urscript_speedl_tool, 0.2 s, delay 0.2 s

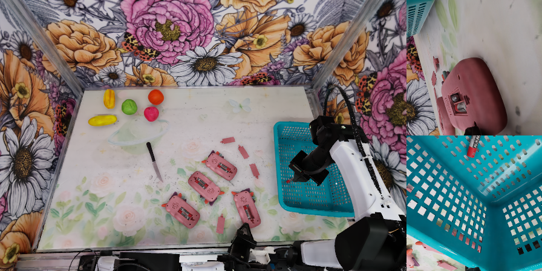R 313 694 215, -15 98 -14, 68 0 -73, 0. L 157 812 81, 35 50 79, -24 87 -44, 0. Camera 843, 1 88 48, 100 -1 0

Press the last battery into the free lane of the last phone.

speedl(in_tool([0.083, -0.007, 0.087, 0.14, 0.02, 0.68]), a=5) # right
rq_move(255) # right
speedl(in_tool([0.000, 0.000, 0.000, -0.01, 0.00, 0.01]), a=5) # left
rq_move(255) # left
